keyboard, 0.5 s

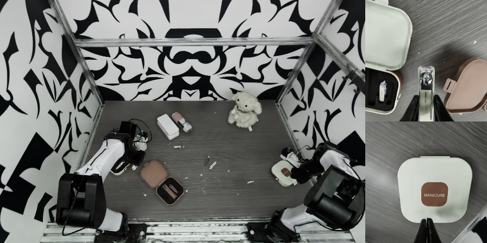R 510 822 344, -9 98 15, 85 0 53, 0. L -205 799 409, 9 98 20, 92 0 -40, 17. Camera 885, 1 78 63, 100 -1 0

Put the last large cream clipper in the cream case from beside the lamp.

L> a59 w10 e6 x17
